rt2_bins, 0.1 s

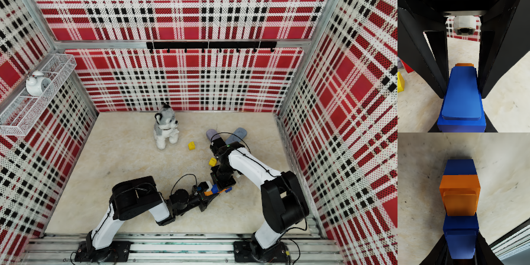R 236 -153 80, -11 17 -98, -90 -44 2, 31. L 228 -138 44, 45 -88 -15, -89 -46 0, 31. Camera -119 -73 887, 63 1 -78, 0 -100 -1

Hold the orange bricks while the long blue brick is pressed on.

0 128 127 127 127 128 128 255 128 127 129 127 128 128 179
